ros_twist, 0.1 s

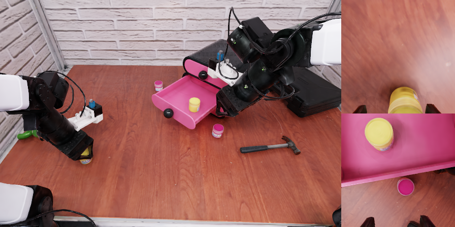R 285 -104 141, 35 26 -90, 61 -79 0, 43. L 217 297 38, 20 -11 -97, -55 -84 -2, 57. Camera -128 33 502, 73 2 -68, 2 -100 -1

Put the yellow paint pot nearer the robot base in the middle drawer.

right_twist: {linear: {x: -0.013, y: -0.018, z: -0.011}, angular: {x: 0.00, y: 0.00, z: 0.00}}
right_gripper: {position: 0.044}
left_twist: {linear: {x: 0.000, y: 0.000, z: 0.000}, angular: {x: 0.00, y: 0.00, z: 0.00}}
left_gripper: {position: 0.058}
